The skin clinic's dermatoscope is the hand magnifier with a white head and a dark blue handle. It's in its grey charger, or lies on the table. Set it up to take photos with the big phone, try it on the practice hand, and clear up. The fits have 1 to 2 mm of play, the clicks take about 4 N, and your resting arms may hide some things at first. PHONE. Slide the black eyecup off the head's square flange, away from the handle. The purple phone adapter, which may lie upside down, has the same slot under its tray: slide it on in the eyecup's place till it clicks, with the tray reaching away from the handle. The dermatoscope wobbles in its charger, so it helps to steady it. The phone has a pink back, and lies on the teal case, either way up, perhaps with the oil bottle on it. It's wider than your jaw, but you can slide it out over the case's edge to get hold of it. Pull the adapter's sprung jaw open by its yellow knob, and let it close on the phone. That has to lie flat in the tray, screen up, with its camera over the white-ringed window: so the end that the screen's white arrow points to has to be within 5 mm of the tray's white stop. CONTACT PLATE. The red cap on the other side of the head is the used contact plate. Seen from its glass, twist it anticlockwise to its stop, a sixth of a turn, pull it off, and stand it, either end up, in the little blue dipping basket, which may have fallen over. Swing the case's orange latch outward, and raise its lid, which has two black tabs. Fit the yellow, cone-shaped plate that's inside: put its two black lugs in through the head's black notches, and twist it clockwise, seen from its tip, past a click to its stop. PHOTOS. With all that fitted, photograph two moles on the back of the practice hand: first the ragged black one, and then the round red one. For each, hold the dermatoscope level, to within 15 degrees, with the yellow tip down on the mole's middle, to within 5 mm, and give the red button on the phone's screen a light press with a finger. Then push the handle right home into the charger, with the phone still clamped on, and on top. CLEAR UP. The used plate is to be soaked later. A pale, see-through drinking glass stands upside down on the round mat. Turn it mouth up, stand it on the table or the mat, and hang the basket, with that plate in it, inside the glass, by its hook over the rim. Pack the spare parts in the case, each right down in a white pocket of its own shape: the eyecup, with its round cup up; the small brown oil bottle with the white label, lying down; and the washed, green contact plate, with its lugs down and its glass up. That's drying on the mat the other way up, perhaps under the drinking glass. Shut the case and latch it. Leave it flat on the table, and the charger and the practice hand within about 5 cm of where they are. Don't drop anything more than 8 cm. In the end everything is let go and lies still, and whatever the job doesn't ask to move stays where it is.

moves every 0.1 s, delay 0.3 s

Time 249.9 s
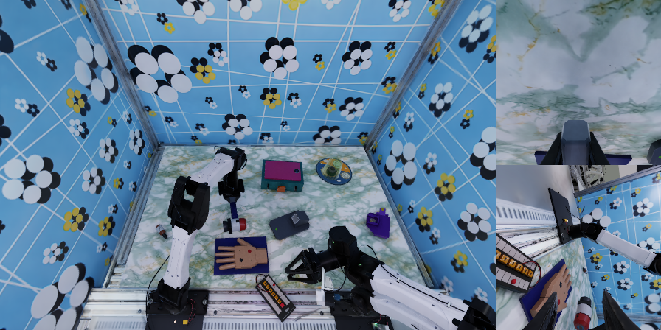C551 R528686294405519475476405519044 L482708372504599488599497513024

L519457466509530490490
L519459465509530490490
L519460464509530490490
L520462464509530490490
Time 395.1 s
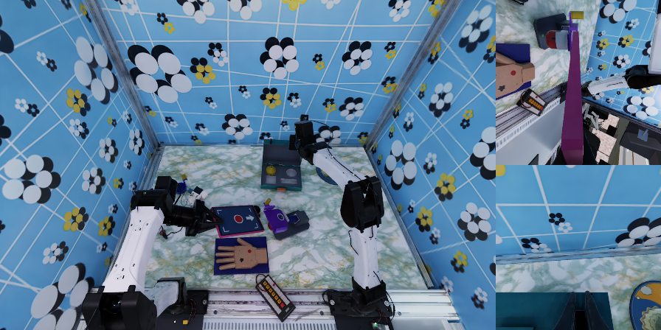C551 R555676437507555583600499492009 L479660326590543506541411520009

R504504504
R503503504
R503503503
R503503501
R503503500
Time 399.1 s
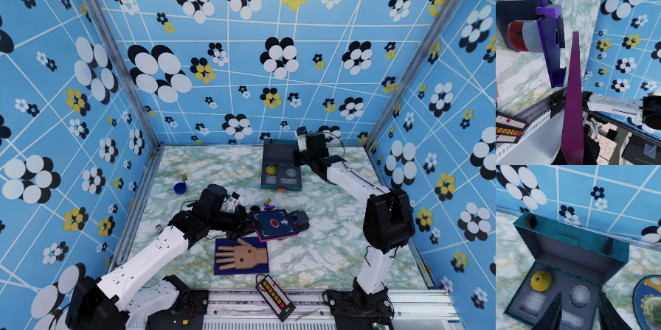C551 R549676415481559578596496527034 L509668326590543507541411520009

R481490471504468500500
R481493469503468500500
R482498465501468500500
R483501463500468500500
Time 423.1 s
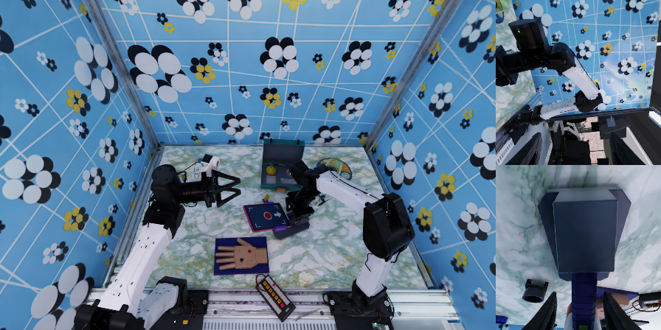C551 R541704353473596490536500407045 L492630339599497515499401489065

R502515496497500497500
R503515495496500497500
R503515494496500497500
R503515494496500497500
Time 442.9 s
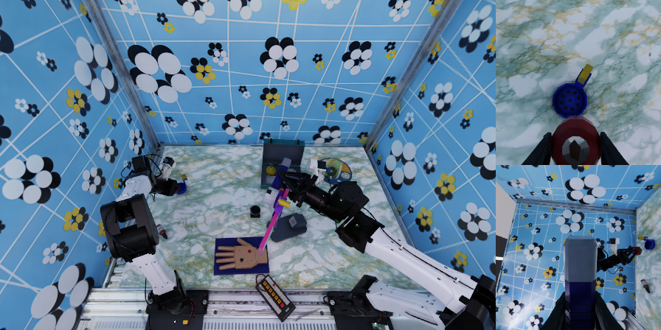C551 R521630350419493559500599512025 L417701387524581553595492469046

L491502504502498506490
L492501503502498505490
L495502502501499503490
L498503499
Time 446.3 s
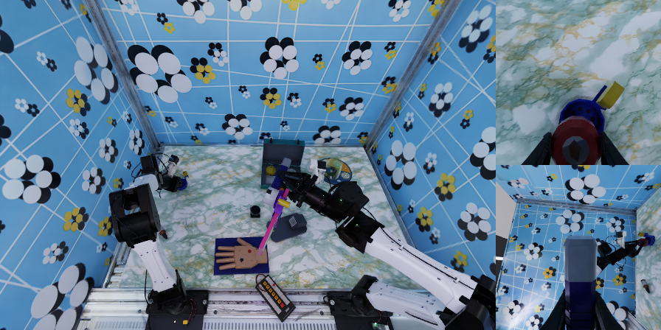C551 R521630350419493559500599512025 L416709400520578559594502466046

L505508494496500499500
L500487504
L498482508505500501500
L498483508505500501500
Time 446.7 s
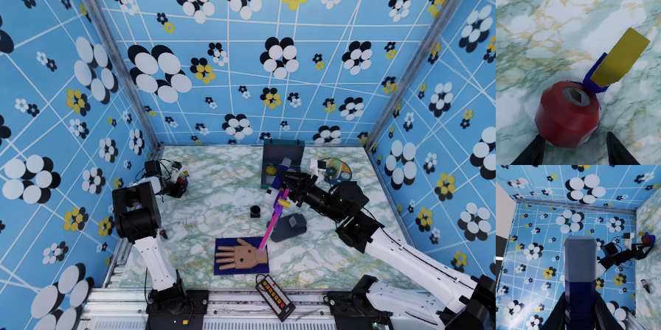C551 R521630350419493559500599512025 L418719396523583551594495466059

L498483508505500501500
L498484508504500501500
L498486507504500501500
L499490505503500501500
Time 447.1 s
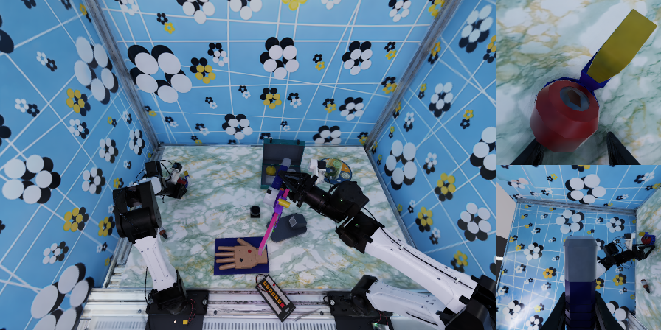C551 R521630350419493559500599512025 L419719395523583550594495467059

L500497502
hold
hold
hold
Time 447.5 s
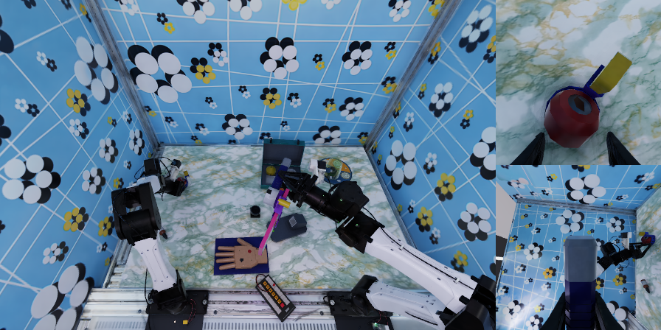C551 R521630350419493559500599512025 L418715397522582553594497467059

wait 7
L498489497
L497477493
L496465489
L496455488
L497464490
L497480491
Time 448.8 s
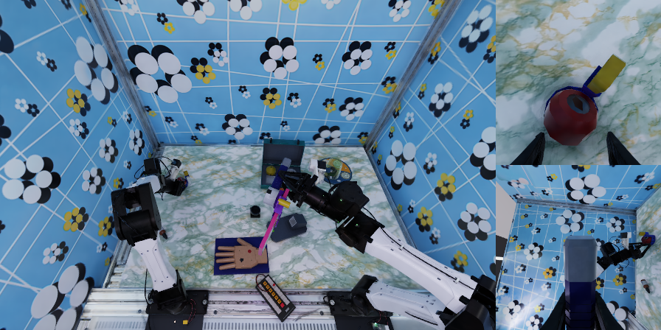C551 R521630350419493559500599512025 L418713396522582553594497466059

L513496486497501499500
L528501482497500498500
L539499480
L546496483501498499500
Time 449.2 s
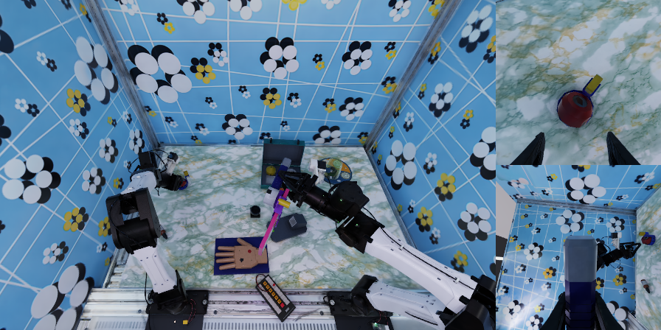C551 R521630350419493559500599512025 L418702396521580556594499467059

L544494490503496499500
L540494494504494499500
L538495499505492499500
L537495503506491499500
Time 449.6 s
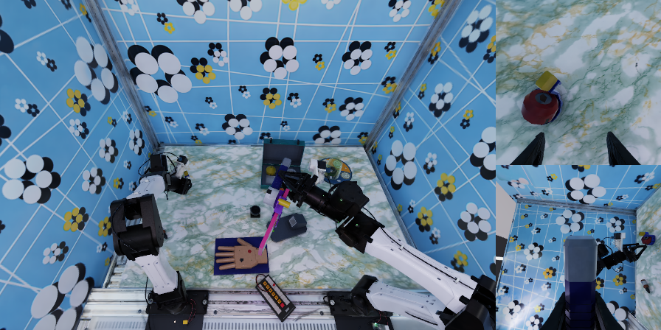C551 R521630350419493559500599512025 L431702391523581554594497465059

L536495505506490498500
L535495509506490498500
L535495511506489498500
L535495512507489499500
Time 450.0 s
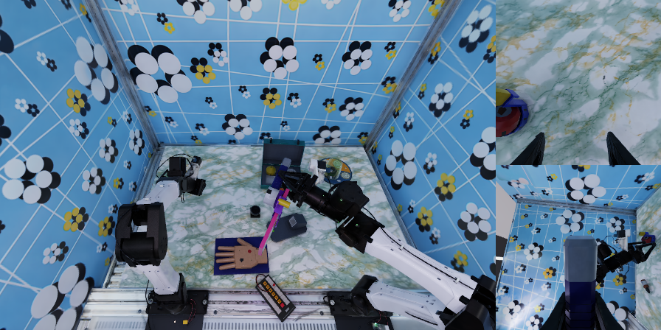C551 R521630350419493559500599512025 L446701390522578558594498467059

L535498513506489499500
L534501515506490499500
L532503517505490499500
L533503520505490499500
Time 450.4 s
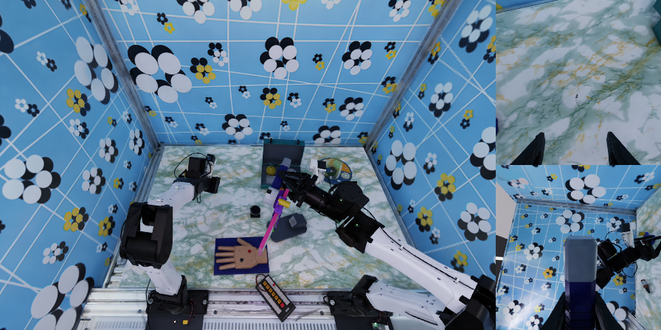C551 R521630350419493559500599512025 L461698393521574564596498472059

L534499522506490499500
L535499522506490499500
L535501521506491500500
L535503520505491500500
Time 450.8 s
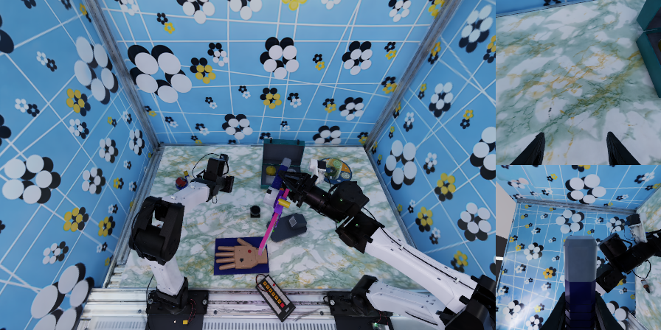C551 R521630350419493559500599512025 L475699395518572567597497476059

L535504520505491500500
L535504519505492500500
L534505518504492500500
L534506518504492501500
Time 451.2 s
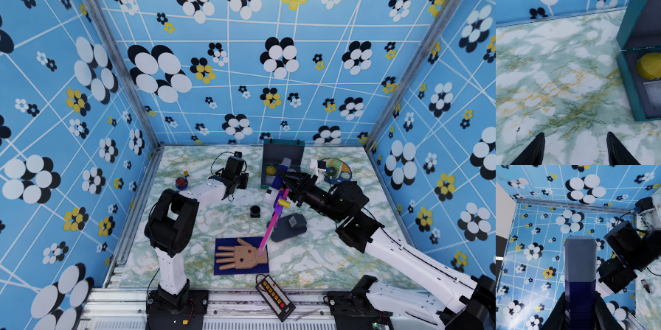C551 R521630350419493559500599512025 L487699399517569570598497480059

L534508517503492501500
L533511514502493502500
L529514511500493503500
L517514508499494503500
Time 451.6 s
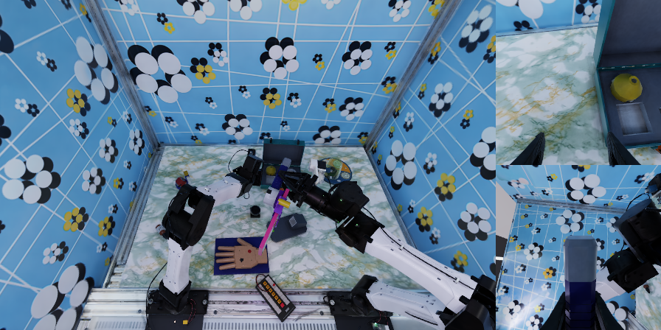C551 R521630350419493559500599512025 L504699405515565575598496483059

L512514506499494504500
L508514505498494504500
L509514506499495504500
L509514504499496504500
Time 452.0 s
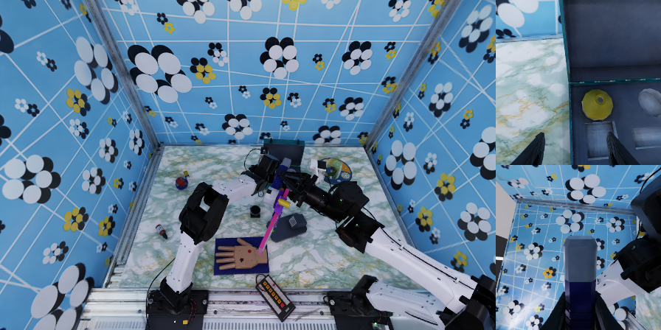C551 R521630350419493559500599512025 L516699409515562577599495485059

L505515502498496505500
L502515502498496505500
L501514503498496505500
L501514502498497505500
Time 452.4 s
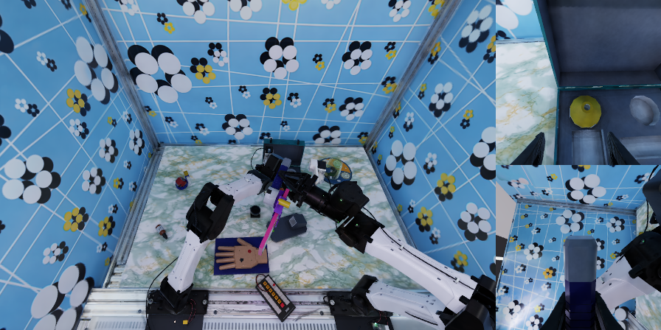C551 R521630350419493559500599512025 L522700411514561578599494487059

L501514502498497504500
L501515502498497504500
L499514501498497504500
L496514501498497505500
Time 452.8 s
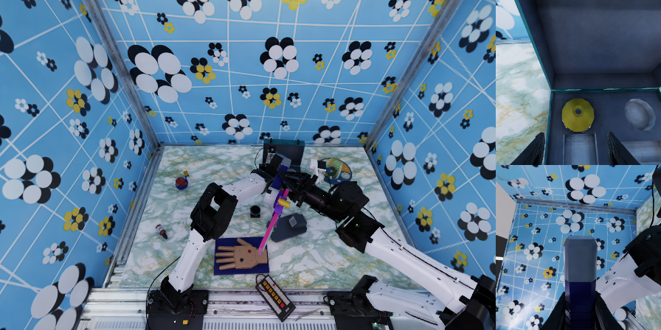C551 R521630350419493559500599512025 L525700412513561578599494488059

L494514500498497505500
L494513500498498505500
L494513500499498505500
L494513500499498505500
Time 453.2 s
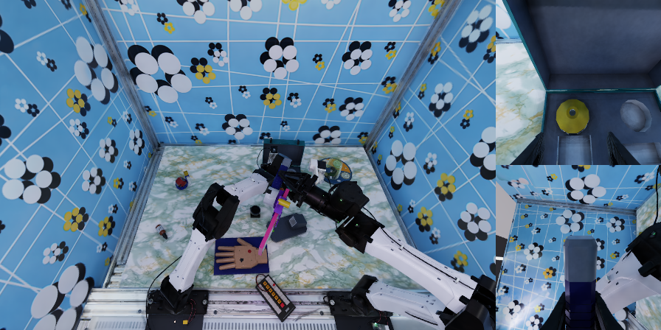C551 R521630350419493559500599512025 L526700412512561578599494489059

L495512500499498504500
L496508500499499503500
L498503500
L500498501
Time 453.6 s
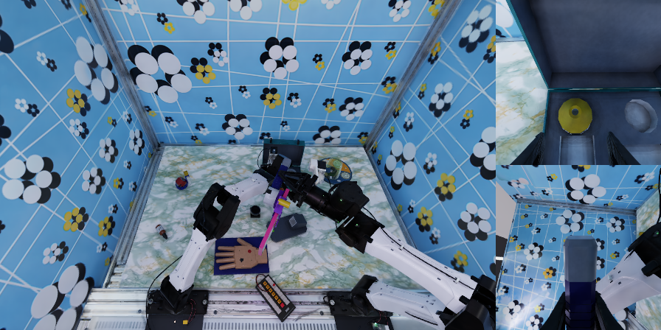C551 R521630350419493559500599512025 L525702412510562578599496490059

L500497501
L500498501
hold
hold
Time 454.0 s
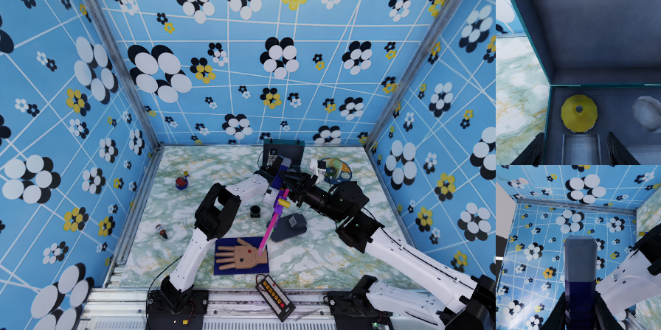C551 R521630350419493559500599512025 L524704412508563577600498491059

L502505507
L503510512
L503514516
L502517514
L500514511
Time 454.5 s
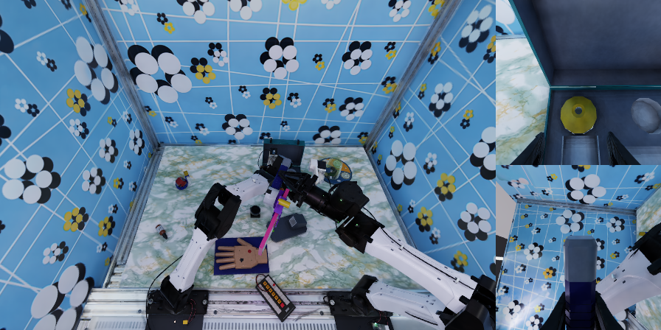C551 R521630350419493559500599512025 L525704413508562578600498491059

L498509511
L498507511
L498506511
L498509510
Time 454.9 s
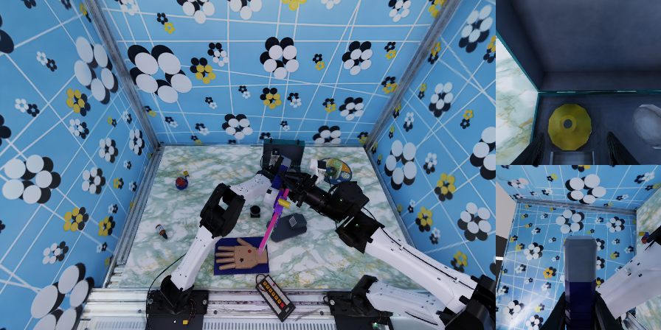C551 R521630350419493559500599512025 L527708416508562578600499491059

L498511508
L498510506
L498508504498502500500
L498505503498502500500
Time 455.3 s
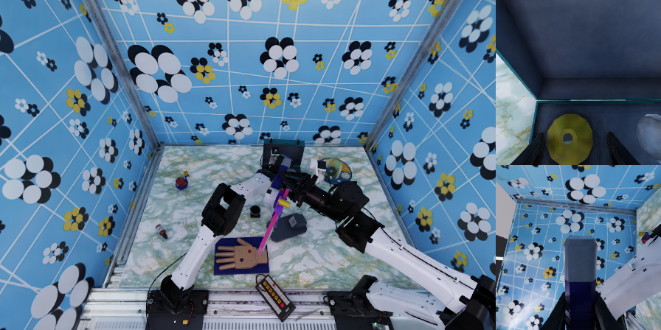C551 R521630350419493559500599512025 L527709419508561579600498491059

L498504503
L499504502
L499505502
L499504501
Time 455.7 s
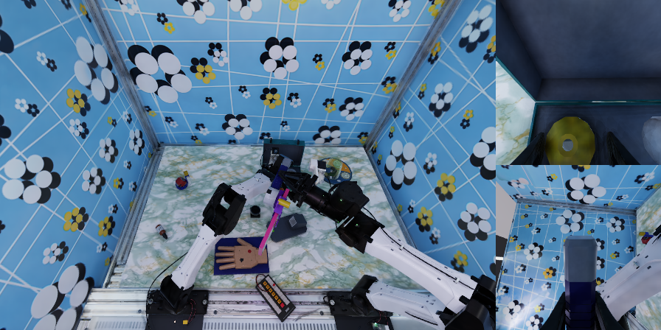C551 R521630350419493559500599512025 L527710419507561579600499491059

L499503501499501499460
L500501500499501499460
L501501499500501499460
L502501498500501500460
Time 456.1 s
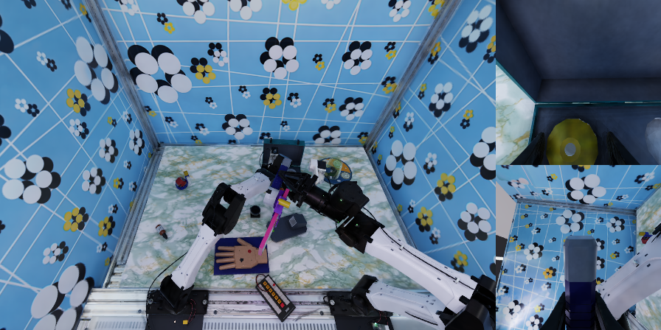C551 R521630350419493559500599512025 L527711420508562578600499491052

L502501498500501500460
L502501499
L502501499
L501501499
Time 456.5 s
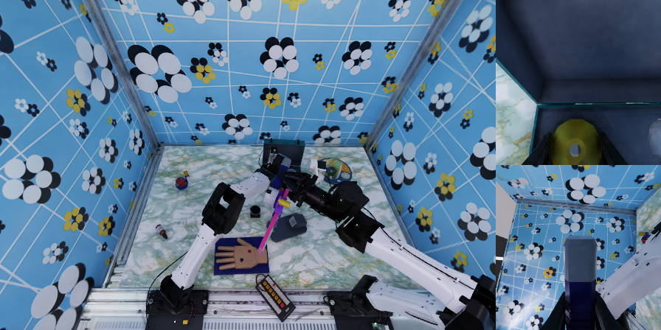C551 R521630350419493559500599512025 L526711420509562578600498490045

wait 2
R510512500500503495490 L500490499
R520524501500506489490 L500480499
R522529500500506488490 L499476499
R522543500499507486490 L498468498
R518556501498507485490 L497460497
R517564502497507485490 L496453496
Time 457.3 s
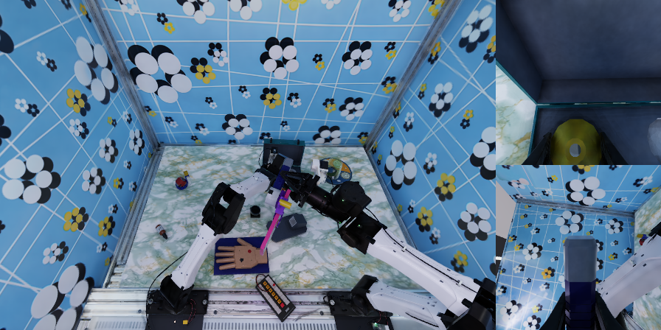C551 R523630350420494560503599514025 L527711420509563577599498490045

R517564504497507486490 L494445493
R517559503498507488490 L492439492503499498490
R516553502500506490490 L492435492504499497490
R512535501502504493490 L488438485504498497490
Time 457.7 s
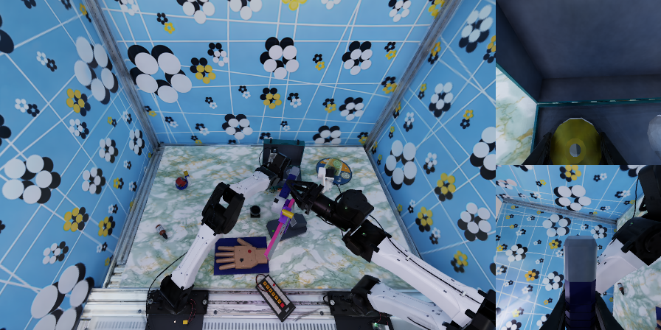C551 R529642349424502564515598514025 L526710419508565575599500489045

R508516501503503497490 L483447477502498499490
R505502501504502499490 L479454469499498499490
R504500500503501500490 L480454467498497497490
R503503500 L485458466493494492490
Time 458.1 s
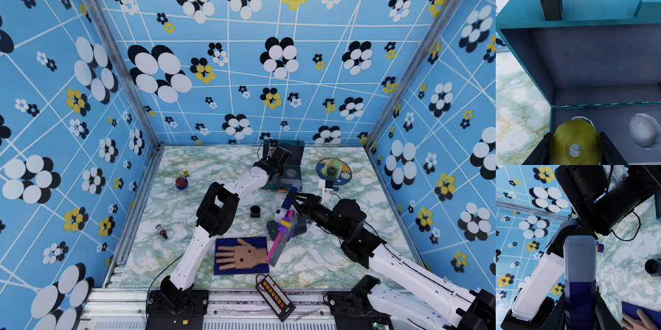C551 R533658349427513567526596510025 L524698417510564576599498489045

R503504500 L490463465487492488490
R502505499 L492470463482490486490
R502505499 L493473462480489485490
R501503500 L492469461479488484490
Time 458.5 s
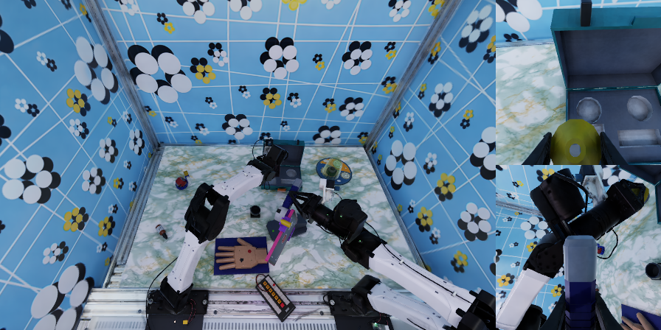C551 R533657350428511568526596512025 L519690408509568573599496491045

L491467460479488483490
L490465459479488483490
L489466458478488483490
L488467459478488484490
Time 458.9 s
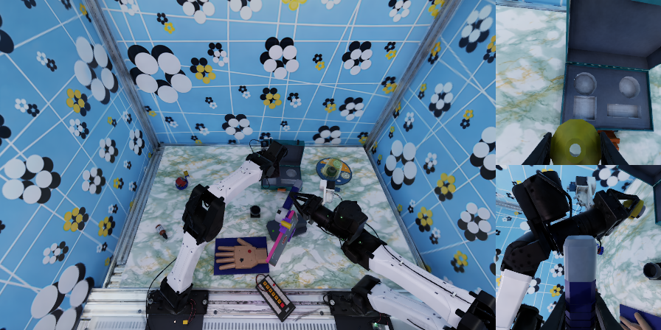C551 R534658350428511568526596512025 L518689400512579560599485500045

L487467460477487484490
L487468459477487484490
L488468458477487484490
L488468457477488484490
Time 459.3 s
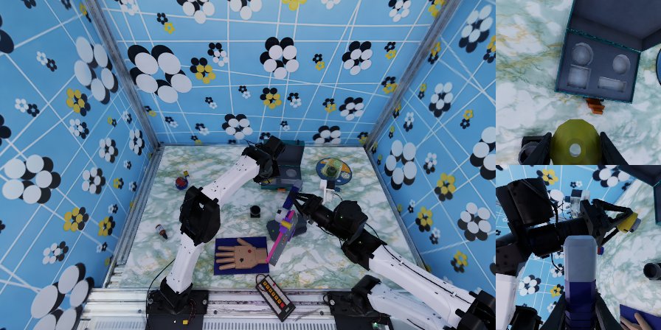C551 R534658350428511569526596513025 L518685390520588543595472513045

L489467458477488484490
L490468458477488484490
L490469457476488485490
L490471455476489485490
